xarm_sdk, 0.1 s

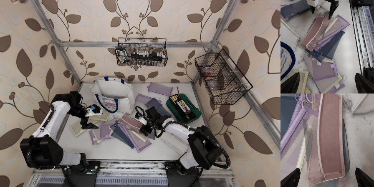R 249 -69 77, 25 48 -84, 89 -45 0, 92. L 222 208 216, -2 -66 -75, -100 2 1, 93. Camera -122 -57 896, 63 1 -78, 1 -100 -1
right.set_servo_cartesian([248.5, -68.9, 76.6, 179.9, -32.9, 63.0])
right.set_gripper_position(839)
left.set_servo_cartesian([222.3, 207.7, 216.1, 179.4, -41.6, -90.6])
left.set_gripper_position(847)

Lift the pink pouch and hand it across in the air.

right.set_servo_cartesian([251.6, -61.5, 77.4, 180.6, -34.3, 62.3])
right.set_gripper_position(850)
left.set_servo_cartesian([222.3, 207.7, 216.1, 179.4, -41.8, -90.6])
left.set_gripper_position(850)
